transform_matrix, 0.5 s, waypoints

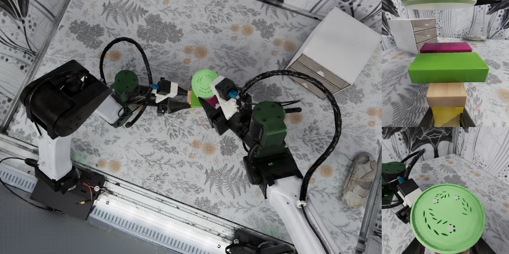R 337 -5 176, 46 80 -37, 87 -50 -1, 52. L 333 51 59, 26 -96 -11, -96 -27 0, 29. Camera 159 -21 768, 14 6 -99, 35 -94 0
right matrix: 0.192 0.865 0.463 0.337 0.319 -0.501 0.804 -0.005 0.928 -0.006 -0.372 0.176; gripper: 0.052
left matrix: 0.026 -0.964 0.265 0.333 -0.103 -0.266 -0.958 0.051 0.994 -0.002 -0.107 0.059; gripper: 0.029

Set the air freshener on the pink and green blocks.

right matrix: 0.187 0.866 0.464 0.334 0.319 -0.500 0.805 -0.007 0.929 -0.003 -0.370 0.148; gripper: 0.038
left matrix: 0.028 -0.964 0.266 0.333 -0.105 -0.267 -0.958 0.051 0.994 -0.001 -0.108 0.059; gripper: 0.023
